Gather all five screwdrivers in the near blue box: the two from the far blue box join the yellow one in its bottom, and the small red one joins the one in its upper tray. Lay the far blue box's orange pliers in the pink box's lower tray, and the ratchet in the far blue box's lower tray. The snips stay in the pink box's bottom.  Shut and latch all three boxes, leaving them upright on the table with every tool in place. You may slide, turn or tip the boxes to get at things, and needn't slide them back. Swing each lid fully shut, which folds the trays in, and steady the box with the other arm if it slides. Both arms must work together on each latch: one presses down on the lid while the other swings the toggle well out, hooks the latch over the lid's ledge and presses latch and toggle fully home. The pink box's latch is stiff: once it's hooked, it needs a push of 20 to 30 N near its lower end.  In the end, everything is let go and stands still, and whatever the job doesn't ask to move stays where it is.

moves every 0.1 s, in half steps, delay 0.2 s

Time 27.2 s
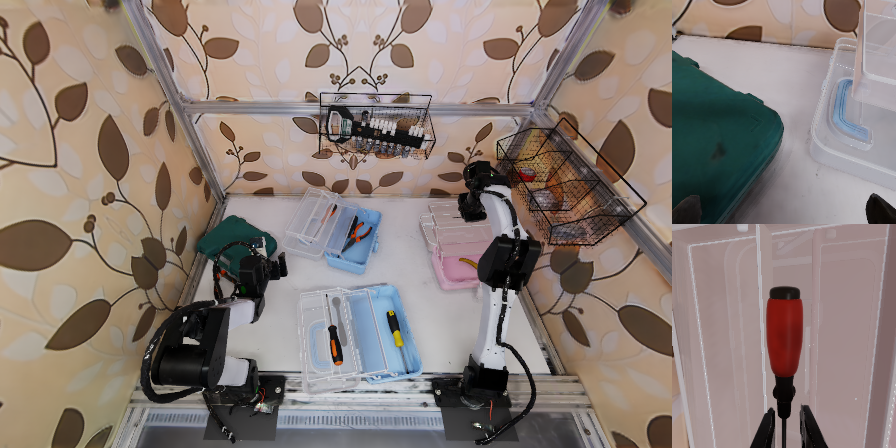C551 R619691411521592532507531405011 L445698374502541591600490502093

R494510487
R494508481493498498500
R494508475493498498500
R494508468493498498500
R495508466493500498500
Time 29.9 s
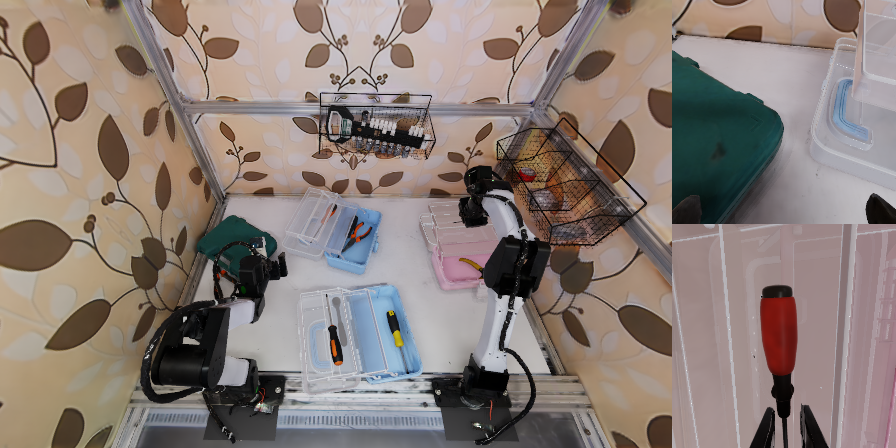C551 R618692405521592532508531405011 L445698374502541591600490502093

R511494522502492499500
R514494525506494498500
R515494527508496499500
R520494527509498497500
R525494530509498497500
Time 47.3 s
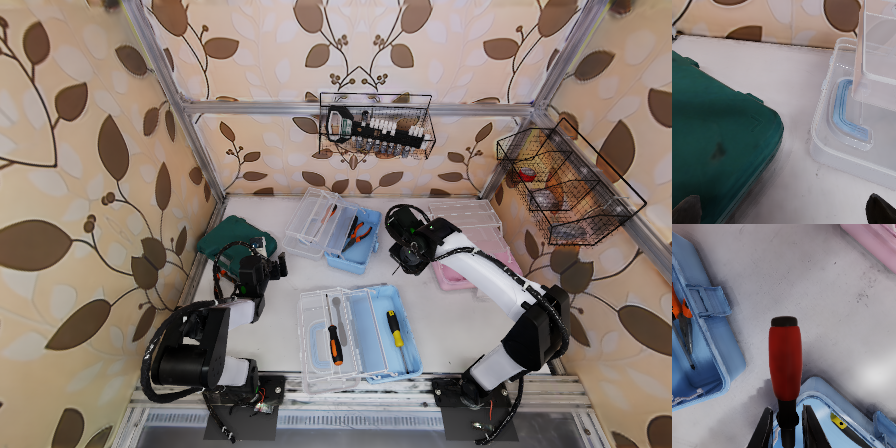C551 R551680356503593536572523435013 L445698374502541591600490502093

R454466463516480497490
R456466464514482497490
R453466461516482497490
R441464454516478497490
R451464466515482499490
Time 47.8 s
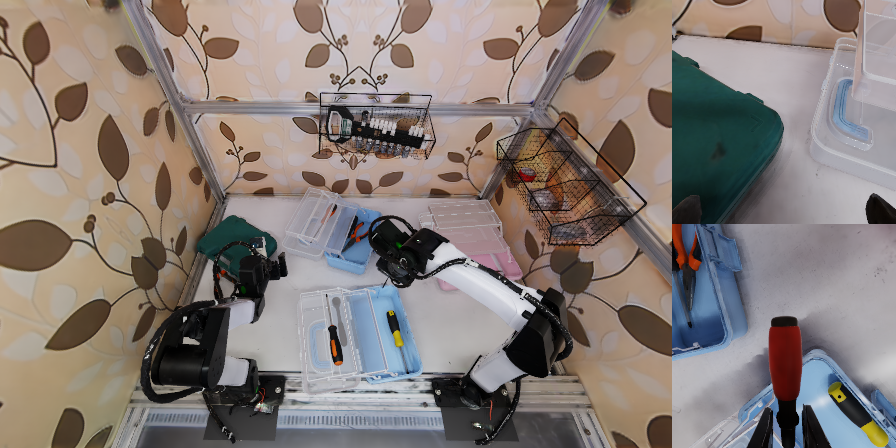C551 R540680347500593537583520448013 L445698374502541591600490502093

R454464469515484499490
R447464467515484499490
R434464459514480497490
R442464471513484500490
R444468472513486500490
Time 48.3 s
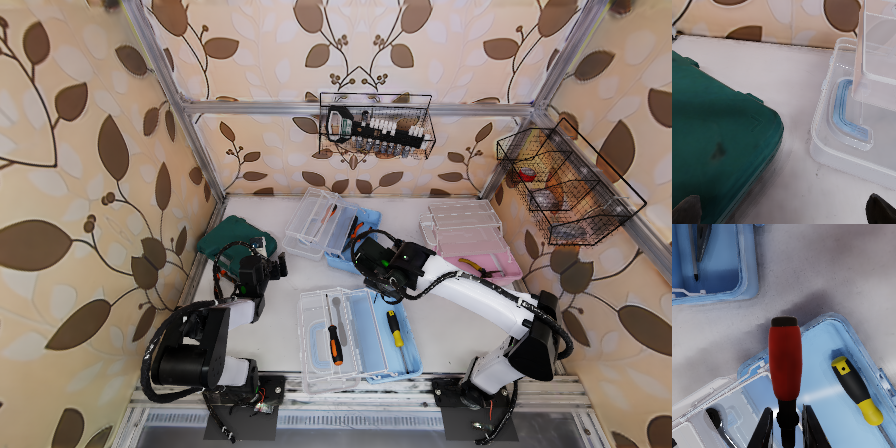C551 R532680338498593538591517461013 L445698374502541591600490502093

R443468468513484500490
R430468460515480499490
R441468469513484502490
R444468470513486502490
R441468469513484500490
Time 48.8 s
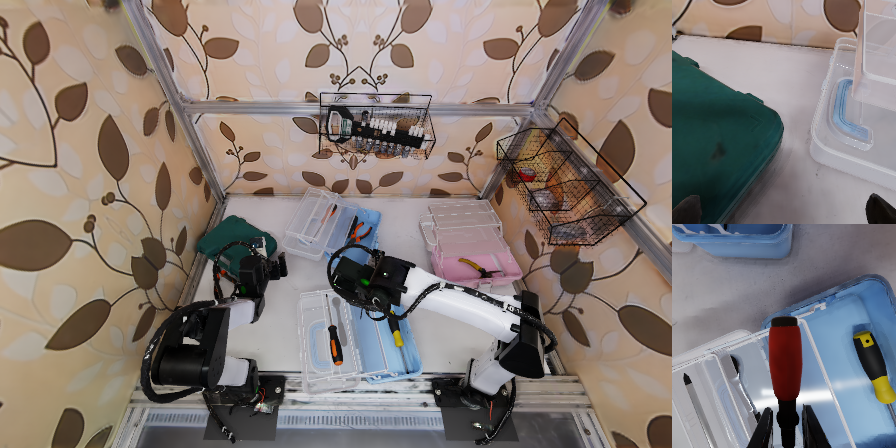C551 R520679328496593537596514477013 L445698374502541591600490502093

R427468459513480500490
R443470466511484501490
R444472466511484501490
R444470464510482499490
R434470459511480501490
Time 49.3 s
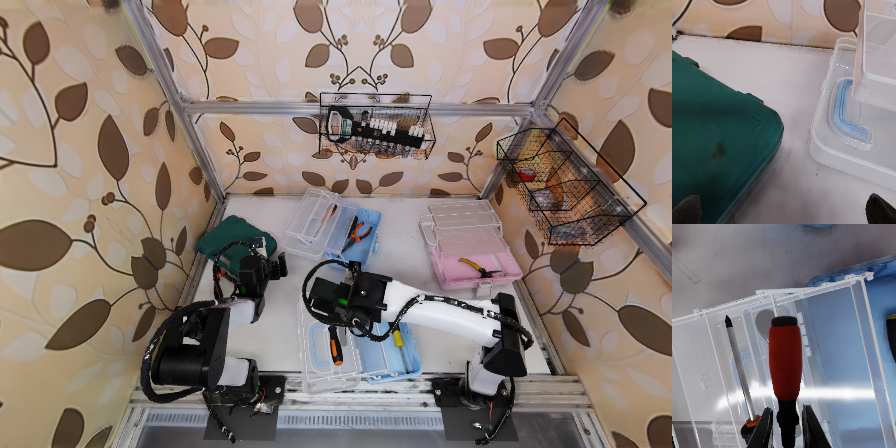C551 R507679318493593537599511493013 L445698374502541591600490502093

R444472464511482501490
R455474471511484501490
R463472478511486501490
R461470479511486501490
R463472478511486501490
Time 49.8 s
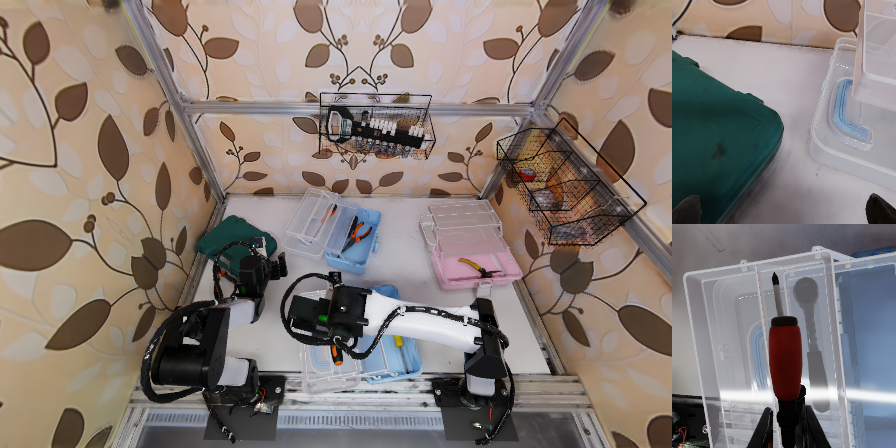C551 R497679310491593536600508503013 L445698374502541591600490502093

R469472483511488501490
R475474487511492503490
R478474490509492503490
R478474490509492503490
R476474491509492503490
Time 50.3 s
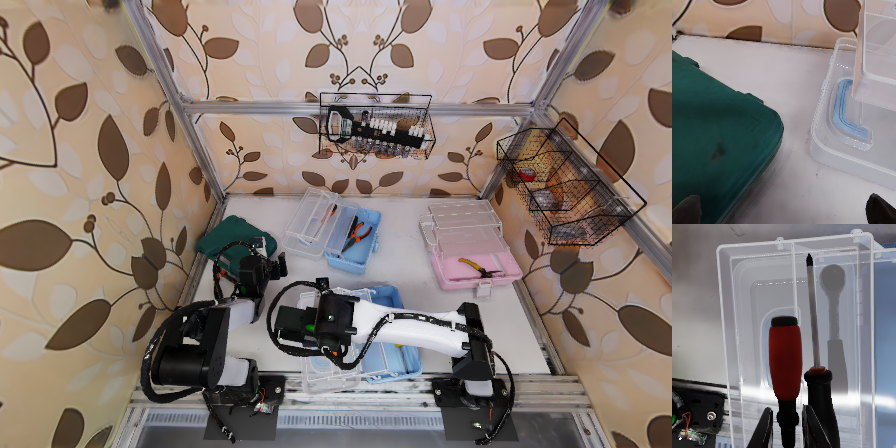C551 R492679306491593536599506510013 L445698374502541591600490502093

R475474487510492505490
R480474490510494505490
R485474494510496505490
R487474500510498505490
R488474502510498505490
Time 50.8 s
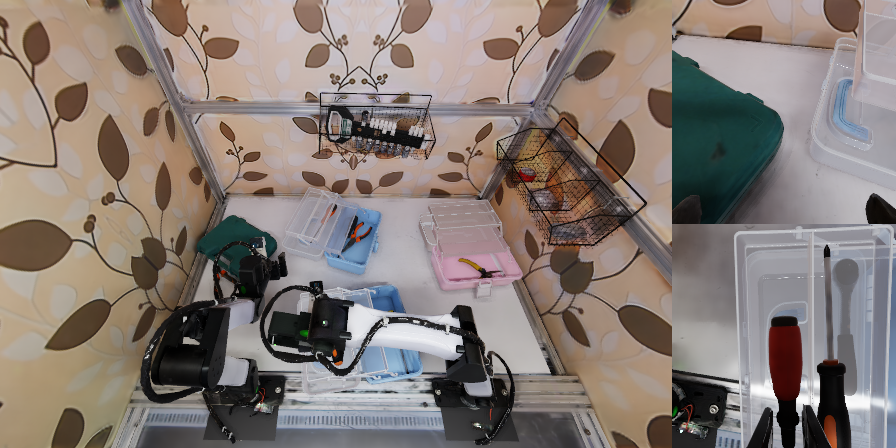C551 R490679304491593536599505514013 L445698374502541591600490502093

R488476502511498507490
R488474502509498508490
R490478501508498506490
R492482503506500506490
R497490503
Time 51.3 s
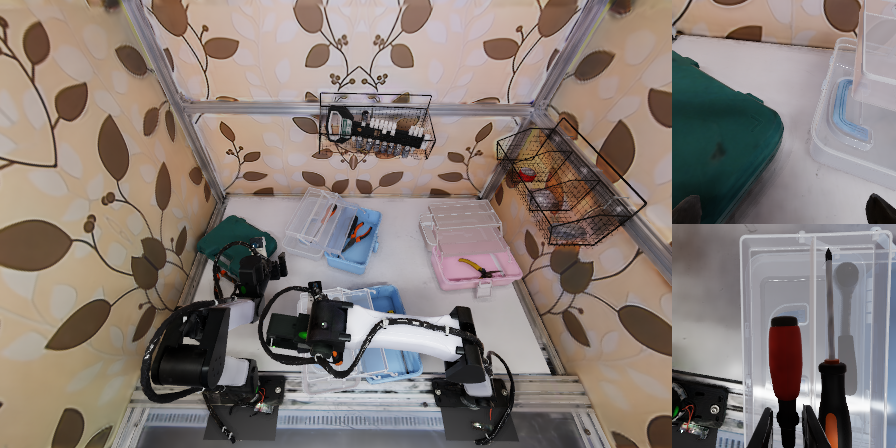C551 R490678304491592537599504515013 L445698374502541591600490502093

hold
hold
hold
hold
R498524507497500505490
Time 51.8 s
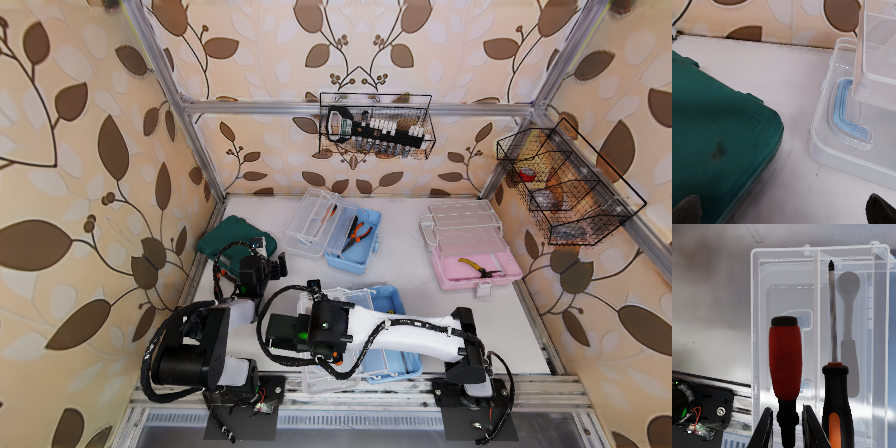C551 R489676304488591540599506515013 L445698374502541591600490502093

R498544513496498508490
R499548515496498508490
R489532516497498511490
R478516518497498516490
R480512515497498516490
R487506511496498512490
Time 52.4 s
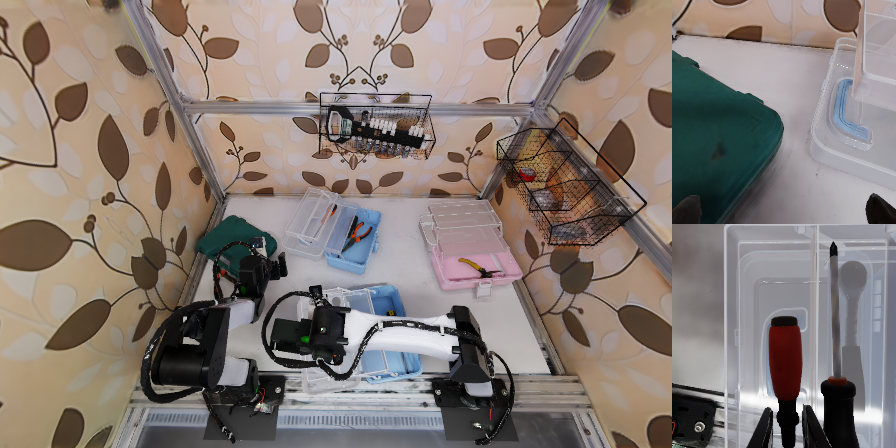C551 R490686306491591540599503516013 L445698374502541591600490502093

R490504508495498510490
R491502505495498510490
R493506504496498508490
R495508504496498506490
R496508506496500506490
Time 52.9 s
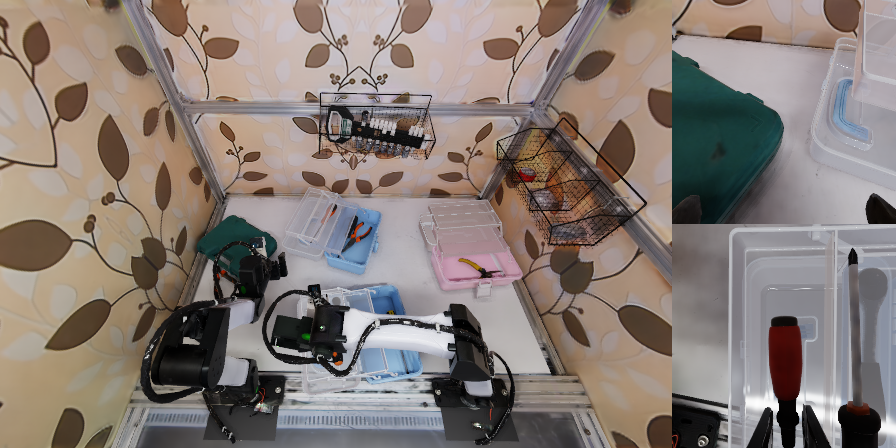C551 R488689308488590541598506516013 L445698374502541591600490502093

R496510508494500506490
R498510507495500504490
R497506503495500504514
R497502499495498504512
R497502499495498504509
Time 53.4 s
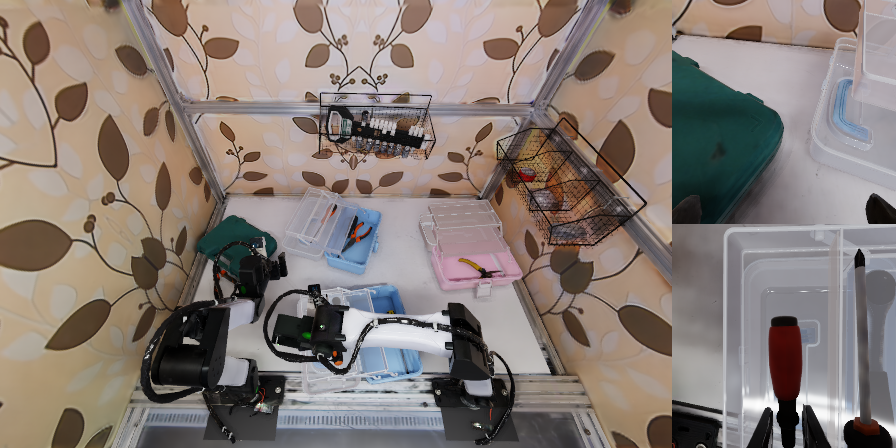C551 R487691309487590541598507516014 L445698374502541591600490502093

R499502498495498504500
R501502497494498502500
R501500497494500502500
hold
hold
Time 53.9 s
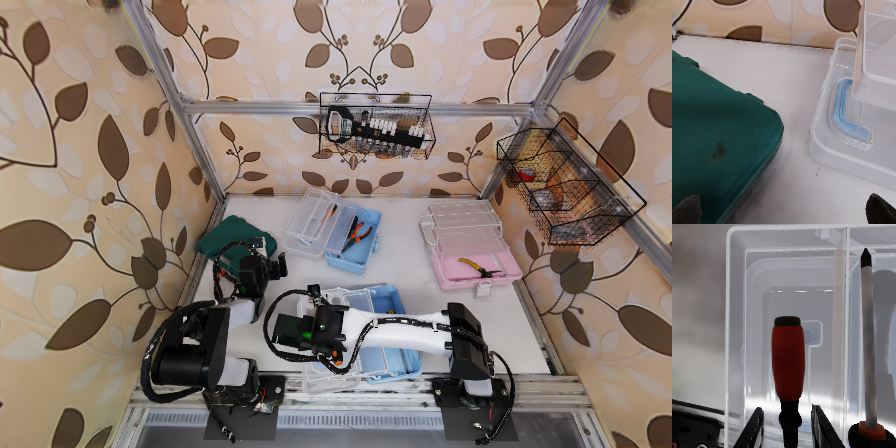C551 R487692309486590540598508517024 L445698374502541591600490502093

hold
hold
hold
hold
hold
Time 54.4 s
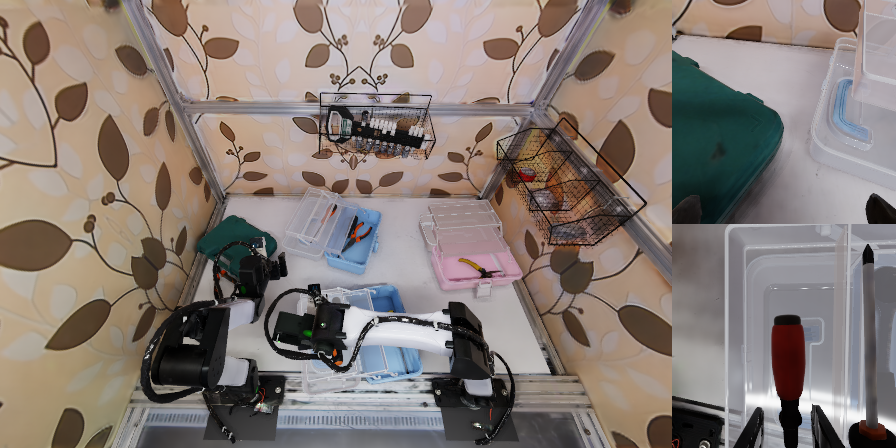C551 R487692309485591538598509516024 L445698374502541591600490502093

R504480494
R508464487
R511442477
R510426473
R515420470
R526424470
R555454494499502498500
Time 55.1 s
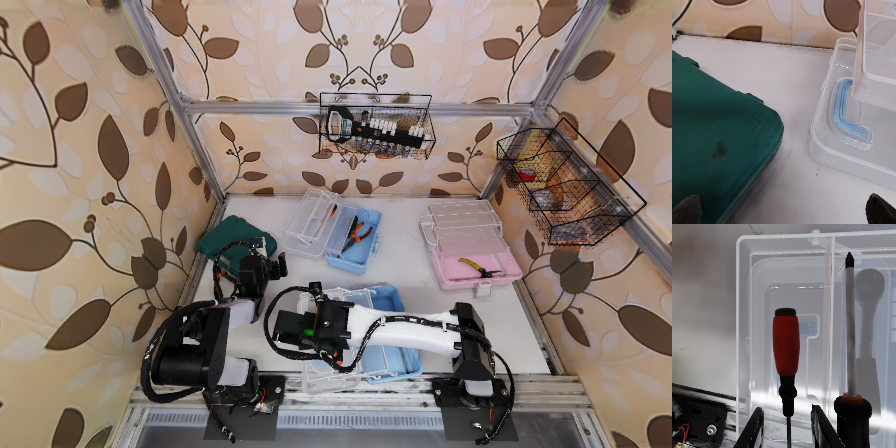C551 R488684307484591538598510517024 L445698374502541591600490502093

R576482515497502497500
R582502525496502495500
R576512534495500497500
R564520534494498502500
R565524531494496502500
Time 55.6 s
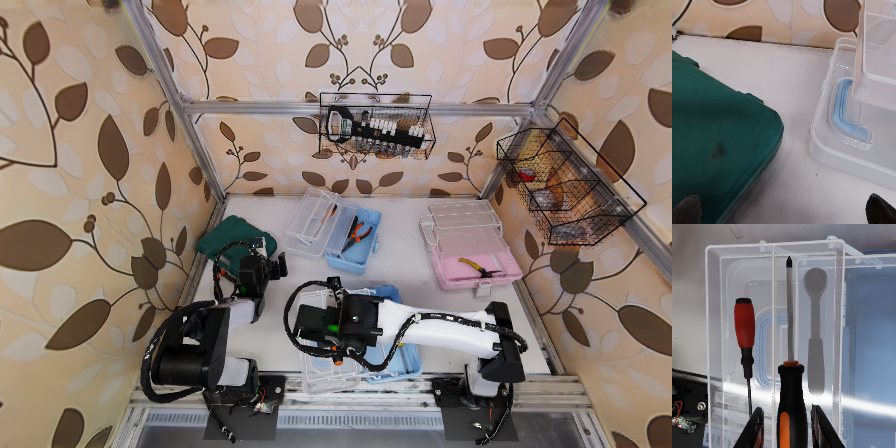C551 R501677307485592537598509515024 L445698374502541591600490502093

R539514523497494503500
R535512522497494505510
R542516524497494503510
R560524529494494502506
R544516523496496501500
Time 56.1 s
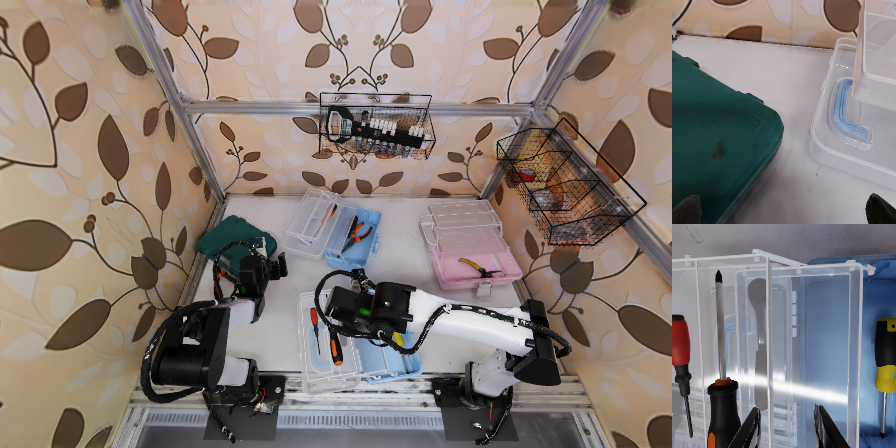C551 R513680312486593534598510514028 L445698374502541591600490502093

R541514522497494503508
R544518523497492503508
R559526527496492501505
R544518523496494501500
R537518523496492501500
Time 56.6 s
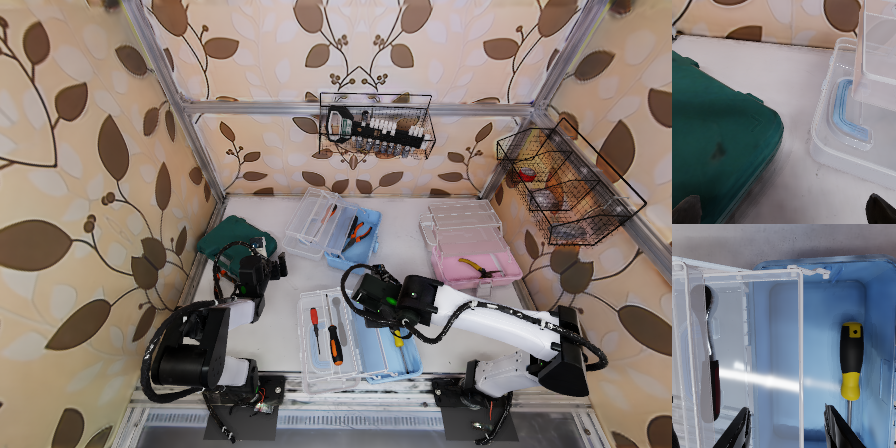C551 R529684318486594531599511513041 L445698374502541591600490502093

R540522527496490501500
R552530529494490500500
R542522524496492501500
R528516520496488501500
R520516516496488501500
